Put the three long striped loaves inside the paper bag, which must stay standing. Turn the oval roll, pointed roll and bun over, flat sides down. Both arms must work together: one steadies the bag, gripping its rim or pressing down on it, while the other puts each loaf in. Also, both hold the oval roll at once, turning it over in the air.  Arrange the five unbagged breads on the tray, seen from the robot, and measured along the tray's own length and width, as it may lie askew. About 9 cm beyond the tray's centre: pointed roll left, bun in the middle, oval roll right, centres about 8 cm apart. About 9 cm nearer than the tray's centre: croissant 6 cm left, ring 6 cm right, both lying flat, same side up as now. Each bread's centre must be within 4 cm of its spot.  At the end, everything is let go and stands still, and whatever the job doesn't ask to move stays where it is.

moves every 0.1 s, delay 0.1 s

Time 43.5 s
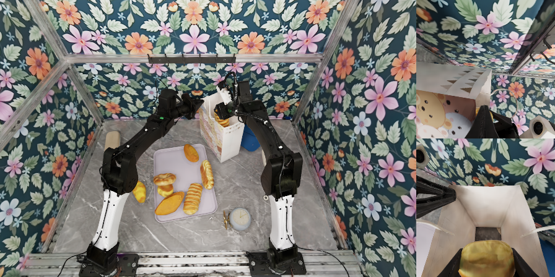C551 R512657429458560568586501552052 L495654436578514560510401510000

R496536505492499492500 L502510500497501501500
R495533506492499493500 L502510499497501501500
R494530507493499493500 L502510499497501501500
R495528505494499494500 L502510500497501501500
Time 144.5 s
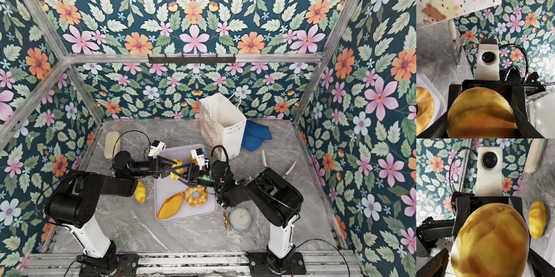C551 R466672356402496519501596526090 L471673360600498502499403477061

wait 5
R500502500499500500495
R500501500499500500495
R500501500499500500490
R500500499500500500490
R500500499500500500490
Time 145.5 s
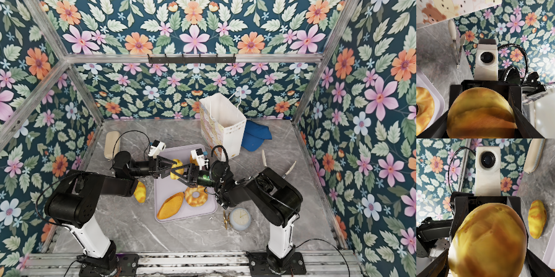C551 R466672356402497519502597526080 L471673360600498502499403477061

R500500500500500500490
R500500500500500500490
R500500500499500500490
R500500499499500500490
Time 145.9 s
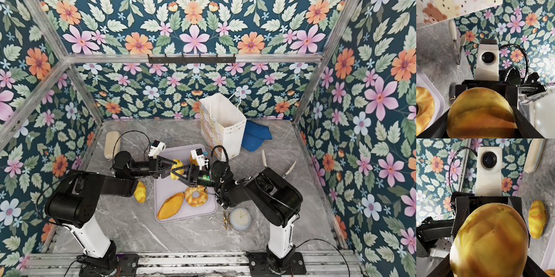C551 R466672356402497519502597526065 L471673360600498502499403477061

R500500500499500500490
R500500499500500500490
R500500499500500500495
R500500500500500500495
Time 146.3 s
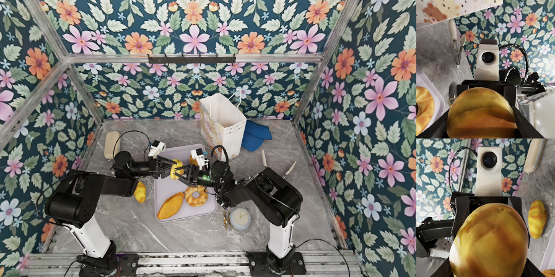C551 R466672356402497519502597526062 L471673360600498502499403478061

R500500500500500500495
R500500499500500500505
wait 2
L500499500501500500528
L500499500501500500528
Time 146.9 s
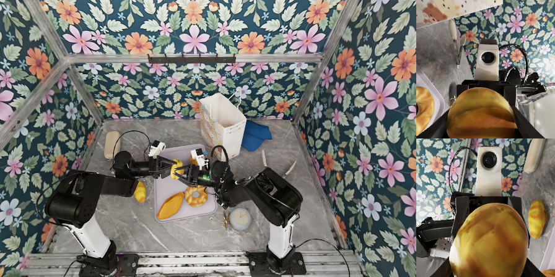C551 R466672356402497519502597526062 L471673360600498502499403478065

L500499500501500500518
hold
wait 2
R512501499 L487499500500500505500
R523502498 L475500499500500509500
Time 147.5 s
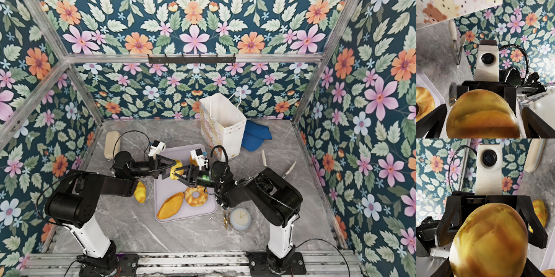C551 R466673356402497518502597526062 L471674360600499502499403477088

R523505502499502493500 L465501494500501515500
R520501509500503489500 L460503491500502519500
R508500514501504484500 L465513480498504524500
R499508518500505479500 L465523469496505528500
